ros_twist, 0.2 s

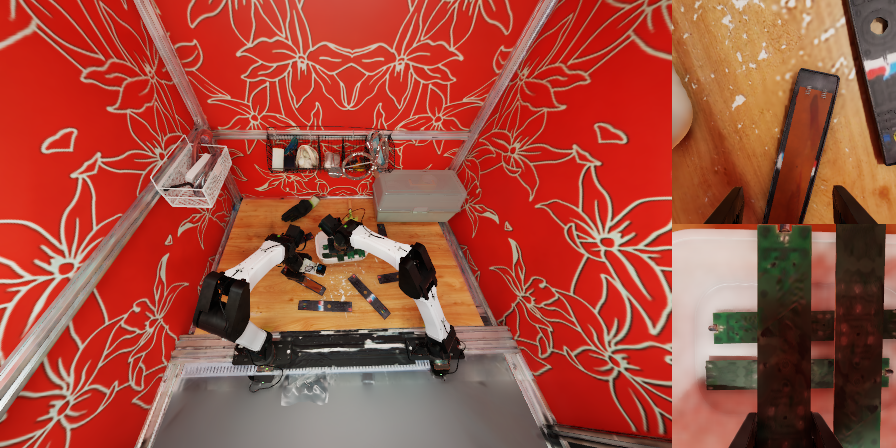R 378 28 83, 38 2 -92, 12 -99 2, 30. L 258 163 79, 0 -31 -95, -95 30 -10, 52. Camera -106 68 851, 63 -3 -78, -3 -100 2

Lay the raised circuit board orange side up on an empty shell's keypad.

right_twist: {linear: {x: -0.072, y: -0.083, z: 0.165}, angular: {x: 0.01, y: -0.02, z: 0.18}}
right_gripper: {position: 0.018}
left_twist: {linear: {x: 0.010, y: -0.039, z: 0.110}, angular: {x: -0.70, y: -0.02, z: 1.18}}
left_gripper: {position: 0.054}
